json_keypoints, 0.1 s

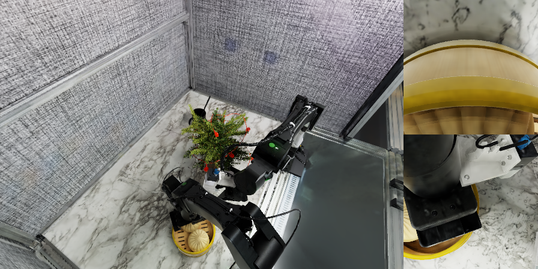R 179 146 220, 54 33 -77, 51 -86 -1, 38. L 245 237 68, -2 1 -100, -63 -78 1, 87. Camera 82 435 864, 33 -57 -75, -87 -50 0
{"right": {"points": [113.9, 106.0, 312.4, 164.3, 170.9, 220.2, 194.0, 120.6, 219.5]}, "left": {"points": [247.1, 236.2, 187.9, 210.8, 195.7, 68.2, 278.5, 279.0, 67.7]}}

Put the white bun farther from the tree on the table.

{"right": {"points": [114.0, 106.0, 312.6, 164.2, 171.3, 220.5, 194.2, 120.4, 219.7]}, "left": {"points": [250.6, 235.4, 169.5, 216.3, 193.2, 49.9, 282.0, 277.9, 49.1]}}
